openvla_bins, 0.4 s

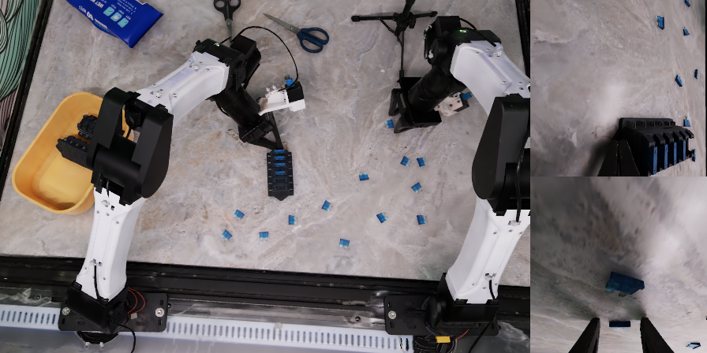R 277 -117 902, -25 35 90, 16 93 -32, 34. L 25 -65 888, 61 60 52, 11 59 -80, 0. Camera 845, -3 -31 -95

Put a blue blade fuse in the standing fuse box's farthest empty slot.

128 128 128 127 128 128 90 123 130 138 130 119 131 0
